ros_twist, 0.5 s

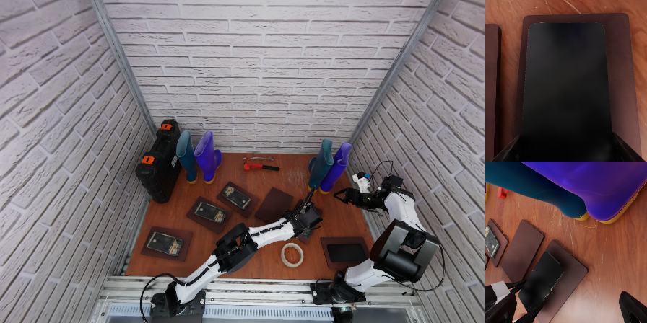R 334 -409 161, 54 43 -73, 0 -86 -51, 93. L 280 -223 36, 45 -34 -83, -62 -79 -1, 73. Camera -78 74 936, 64 -4 -77, -6 -100 1

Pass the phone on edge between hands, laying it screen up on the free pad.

right_twist: {linear: {x: 0.001, y: 0.000, z: 0.001}, angular: {x: 0.00, y: -0.01, z: 0.00}}
right_gripper: {position: 0.094}
left_twist: {linear: {x: -0.009, y: -0.014, z: -0.029}, angular: {x: 0.00, y: 0.00, z: 0.00}}
left_gripper: {position: 0.060}
